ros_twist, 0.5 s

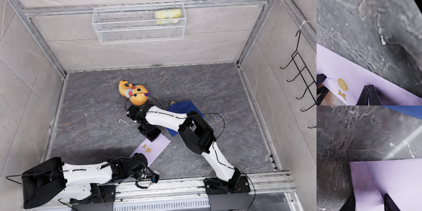R 259 32 14, -5 -5 -100, -70 -71 7, 38. L 129 68 15, 39 -39 -83, -69 47 -55, 0. Camera -116 1 958, 51 -2 -86, -6 -100 -2

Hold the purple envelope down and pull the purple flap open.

right_twist: {linear: {x: 0.001, y: 0.004, z: 0.033}, angular: {x: -0.19, y: 0.18, z: 0.01}}
right_gripper: {position: 0.027}
left_twist: {linear: {x: 0.000, y: 0.000, z: 0.000}, angular: {x: 0.00, y: 0.00, z: 0.00}}
left_gripper: {position: 0.000}
